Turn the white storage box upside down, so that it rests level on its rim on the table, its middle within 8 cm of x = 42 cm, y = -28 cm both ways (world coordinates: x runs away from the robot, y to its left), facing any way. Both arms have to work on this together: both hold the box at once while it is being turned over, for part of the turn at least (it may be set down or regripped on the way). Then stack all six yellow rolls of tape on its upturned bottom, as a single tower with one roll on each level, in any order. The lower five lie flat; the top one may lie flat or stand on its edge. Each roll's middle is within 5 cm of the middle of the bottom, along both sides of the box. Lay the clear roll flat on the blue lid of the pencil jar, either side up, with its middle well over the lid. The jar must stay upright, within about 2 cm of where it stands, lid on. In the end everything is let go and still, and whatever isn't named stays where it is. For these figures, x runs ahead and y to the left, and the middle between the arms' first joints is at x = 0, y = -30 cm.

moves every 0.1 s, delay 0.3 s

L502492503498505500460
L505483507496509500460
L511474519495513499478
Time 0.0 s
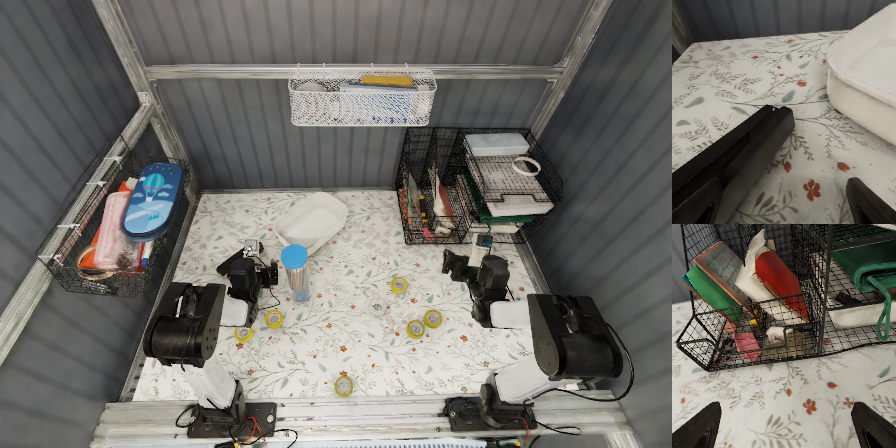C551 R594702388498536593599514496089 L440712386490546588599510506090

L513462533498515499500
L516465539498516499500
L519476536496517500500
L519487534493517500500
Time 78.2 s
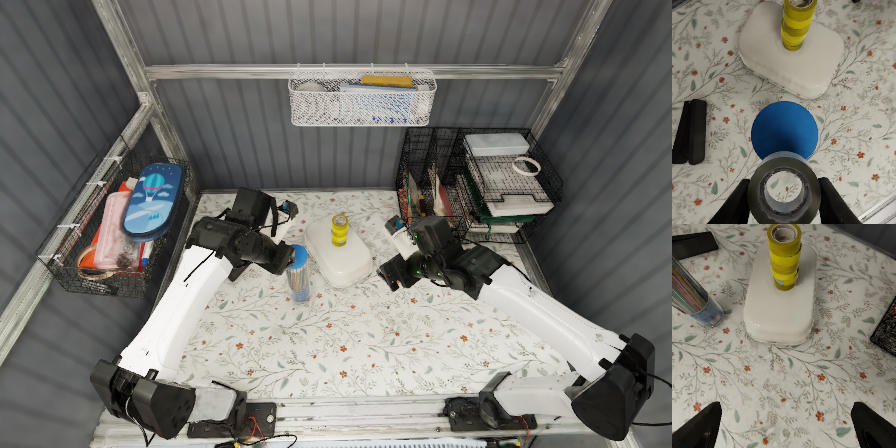C551 R537670360459574553578498563089 L469661357527587542585499447047

L505504507
L510507515
L513512519
L514517522
L511519516
L508519511
L505517506
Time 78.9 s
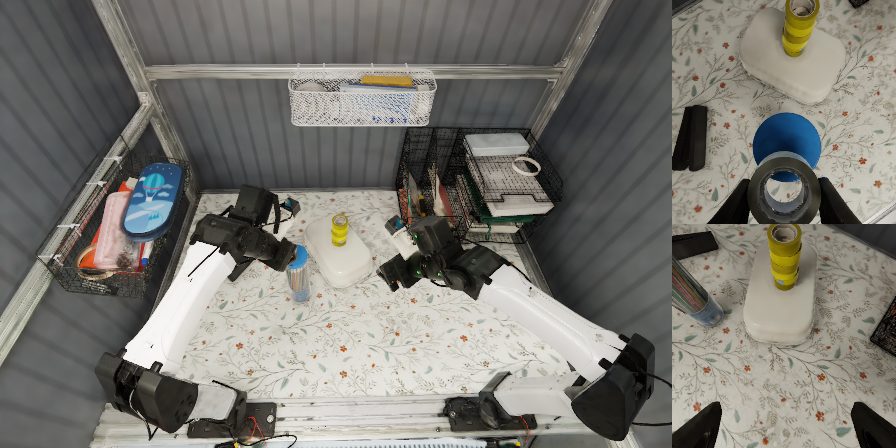C551 R537670360459574553578498563089 L471662360527587542585499447047

L504516503497499502490
L503512501497499502490
L502512501497499502490
L502513500496499502490
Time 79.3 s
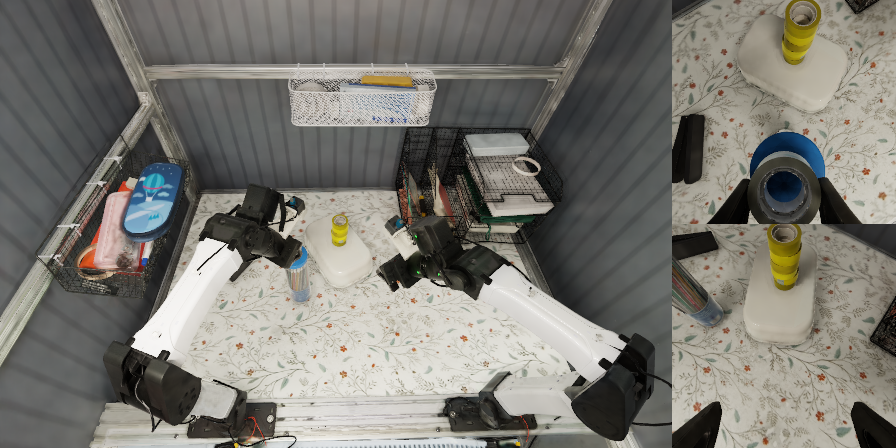C551 R537670360459574553578498563089 L473664364528586544584499446047

L502513500496499502490
L501512500496499502490
L500509500
L500504499499500501524
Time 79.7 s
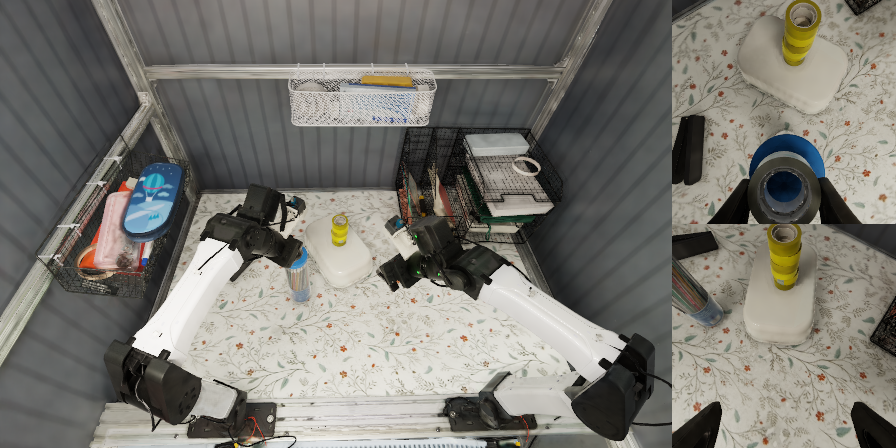C551 R537670360459574553578498563089 L473665364528586543585500447046

L500501499500500500524
L500500499500500500521
hold
hold
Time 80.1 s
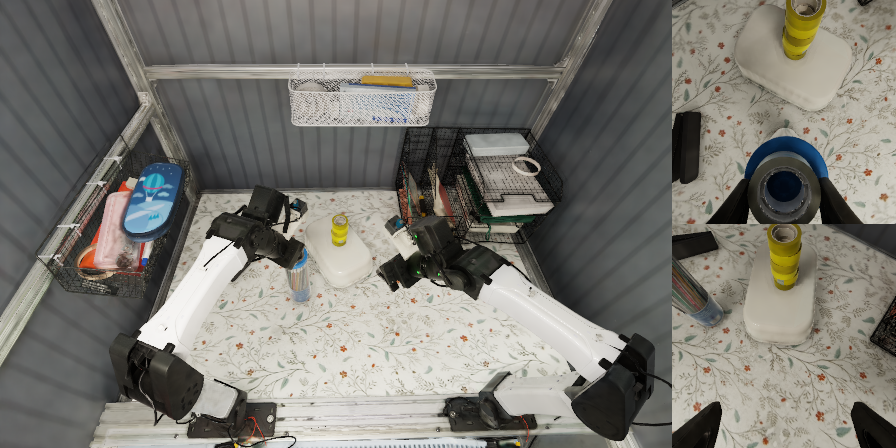C551 R537670360459574553578498563089 L474667364526587541585499447069

hold
L498485496
L496472493
L491469484503498499500
L487474477505495497500
L484486467505493497500
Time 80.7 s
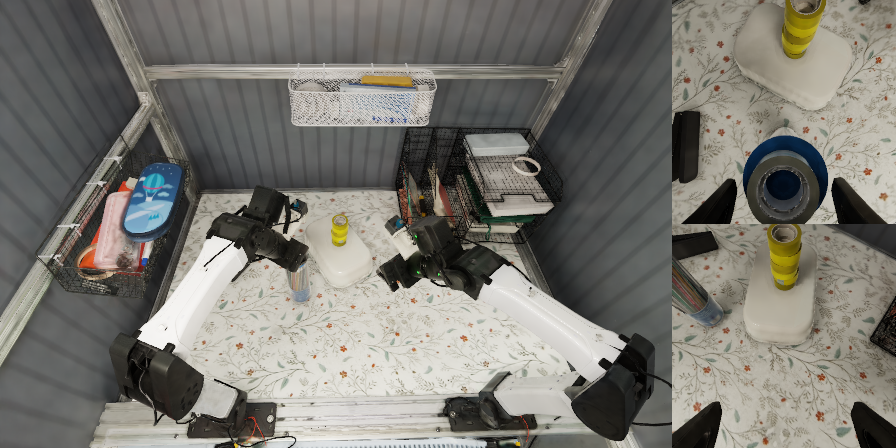C551 R537670360459574553578498563089 L473665363526587541585499447069

L484490465506492496500
L488492476505494497500
L492494483505494497520
L494496488505494497520
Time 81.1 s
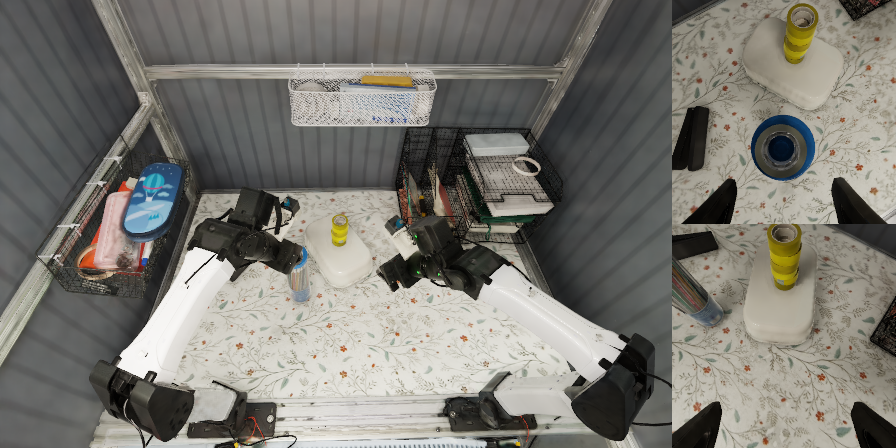C551 R537670360459574553578498563089 L471659357527584547587500451069

L495498488505494497511
L496495492505495498500
L496492495505496498500
L496494496505496498500
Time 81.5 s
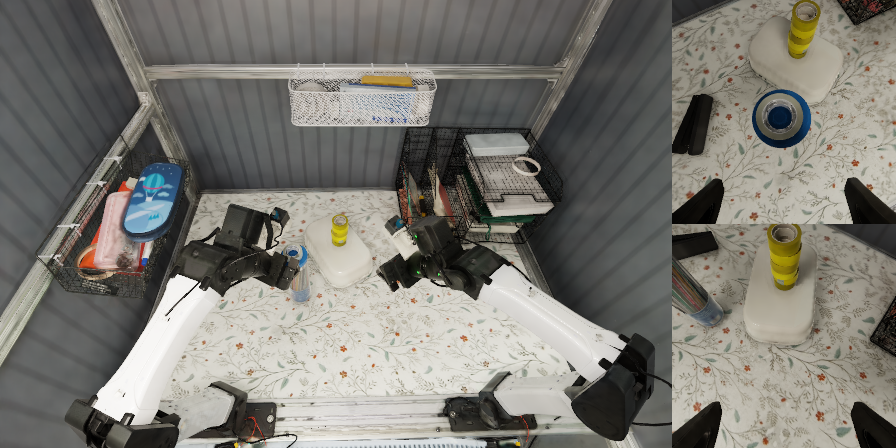C551 R537670360459574553578498563089 L468659349527581552590499456088

L496497494504496498500
L496496493505496498500
L496494493505496497500
L497494495505496498500
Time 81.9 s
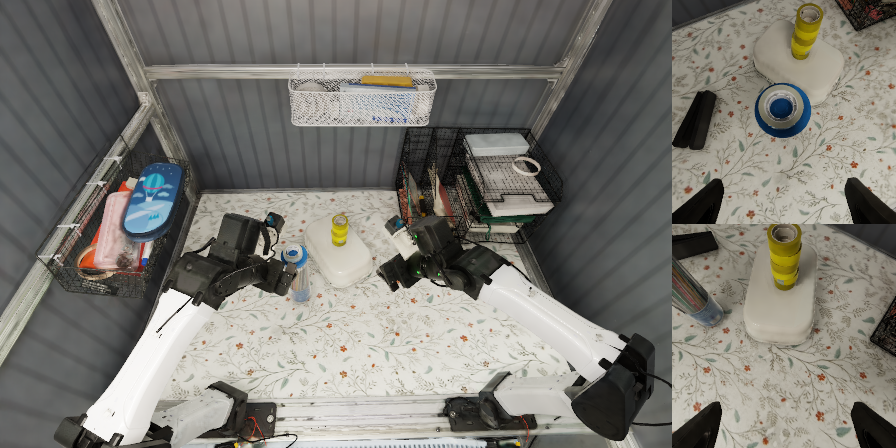C551 R537670360459574553578498563089 L467658347526579556591499459088

L498495498504497499500
L499496501503498499500
L498497502
L498497502
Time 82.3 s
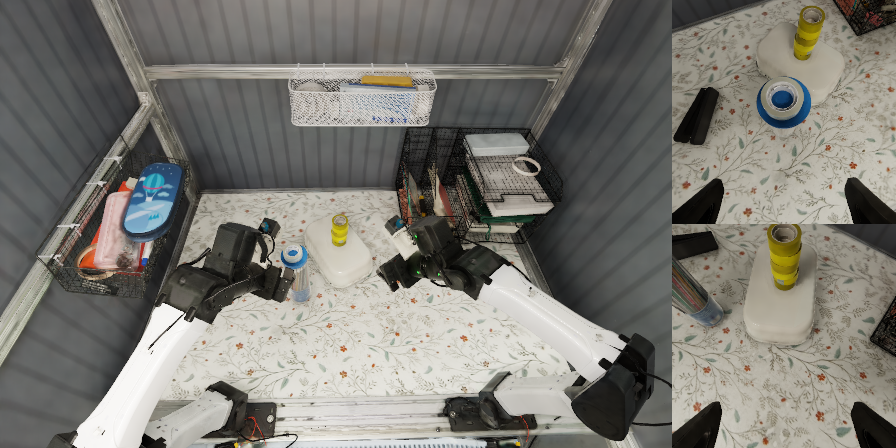C551 R537670360459574553578498563089 L467657345526576559592499461088

L499497502
L499497501
L499498501
hold
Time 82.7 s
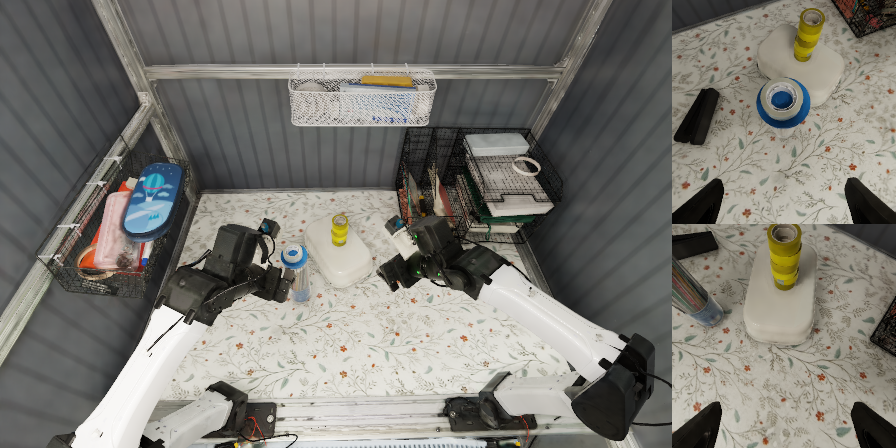C551 R537670360459574553578498563089 L467657345525576560593499462088

hold
hold
hold
hold
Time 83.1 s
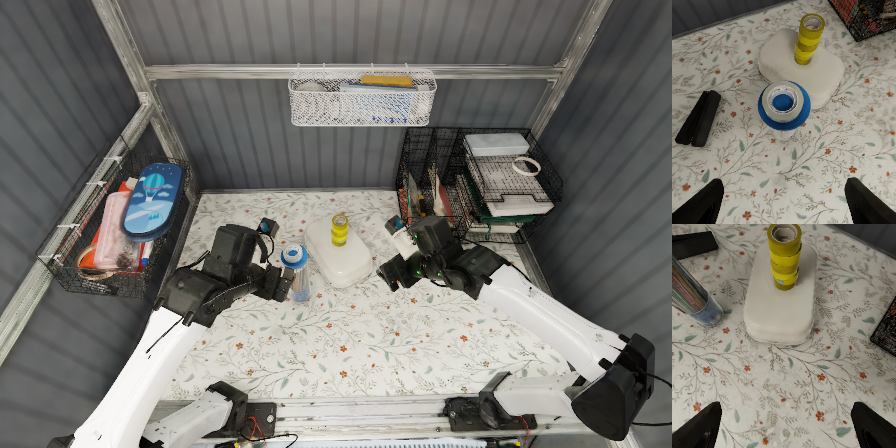C551 R537670360459574553578498563089 L466656345526575561593499462088

hold
hold
hold
hold
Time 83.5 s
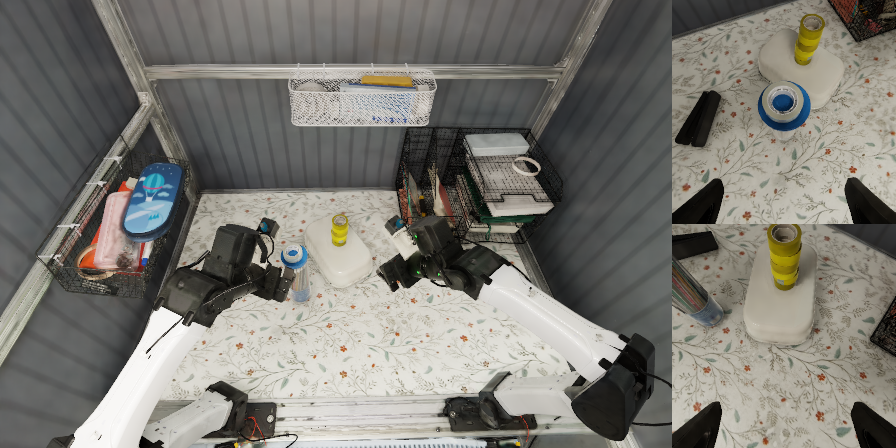C551 R537670360459574553578498563089 L467656345526575561593499462088

hold
hold
hold
hold
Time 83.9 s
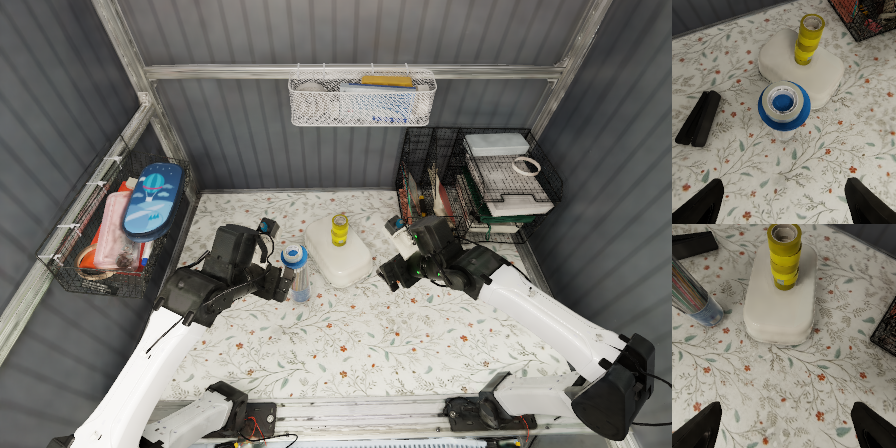C551 R537670360459574553578498563089 L467656345526575561593499462088

hold
hold
hold
hold
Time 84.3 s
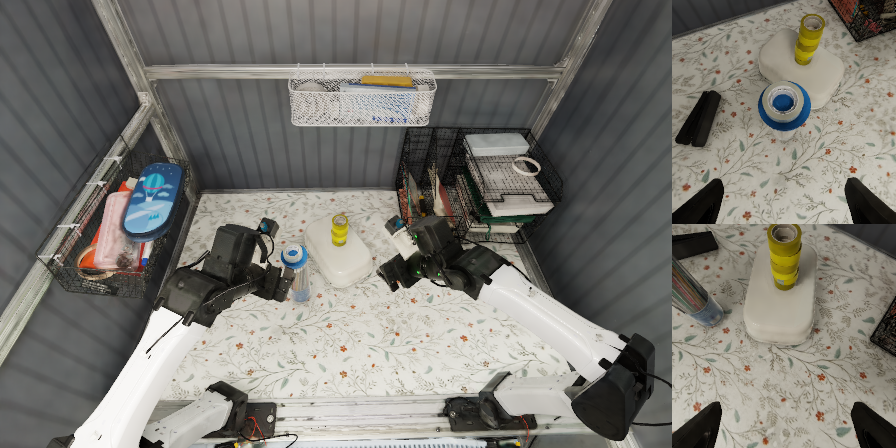C551 R537670360459574553578498563089 L466656345526575561593499462088

done
